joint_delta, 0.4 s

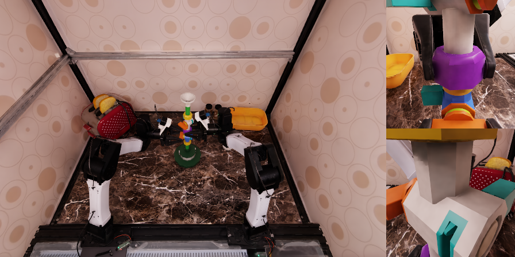R joints 19 109 72 22 -75 -15, 398 -35 235, 0 100 -6, 100 0 0, 40. L joints -19 122 74 42 77 6, 401 1 188, -9 -100 -1, -100 9 0, 46. Camera -131 -52 878, 64 -1 -77, -1 -100 1

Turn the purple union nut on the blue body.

R503495479533538528490 L496489479521463486489
